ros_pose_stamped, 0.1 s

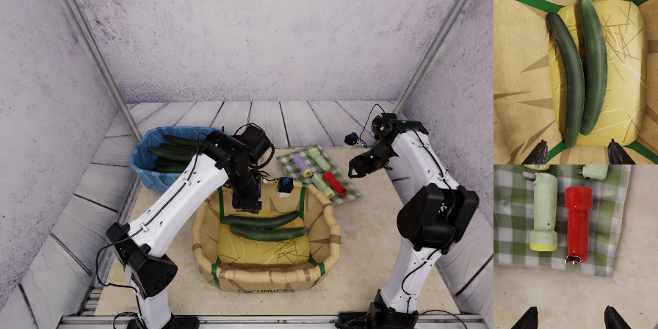R 437 -345 175, 23 11 -97, 42 -91 -1, 48. L 266 32 263, 8 -30 -95, -99 6 -10, 44. Camera -70 61 803, 66 -1 -75, -3 -100 -1
right_pose: {position: {x: 0.4372, y: -0.3455, z: 0.1750}, orientation: {x: -0.968, y: -0.215, z: -0.123, w: 0.031}}
right_gripper: {position: 0.0482}
left_pose: {position: {x: 0.2661, y: 0.0325, z: 0.2628}, orientation: {x: 0.670, y: -0.726, z: 0.137, w: 0.073}}
left_gripper: {position: 0.0439}

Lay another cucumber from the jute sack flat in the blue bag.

right_gripper: {position: 0.0479}
left_pose: {position: {x: 0.2677, y: 0.0322, z: 0.2578}, orientation: {x: 0.676, y: -0.723, z: 0.126, w: 0.066}}
left_gripper: {position: 0.0441}
